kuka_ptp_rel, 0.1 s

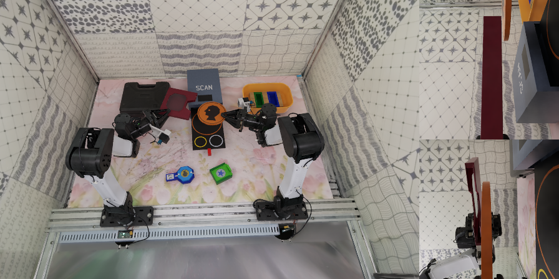R joints 10 108 39 67 -64 90, 367 -95 159, 30 95 -1, -4 0 -100, 6. L joints -5 101 32 71 52 91, 379 142 177, 55 -83 2, 3 -1 -100, 13. Camera -187 -10 941, 49 -2 -87, -4 -100 0

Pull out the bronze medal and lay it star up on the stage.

R: PTP_REL {A1 -0.19, A2 0.07, A3 -0.11, A4 0.07, A5 -0.24, A6 0.07}
R: GRIP(0.0)
L: PTP_REL {A1 -0.04, A2 -0.12, A3 0.02, A4 -0.35, A5 -0.14, A6 0.03}
L: GRIP(0.0)
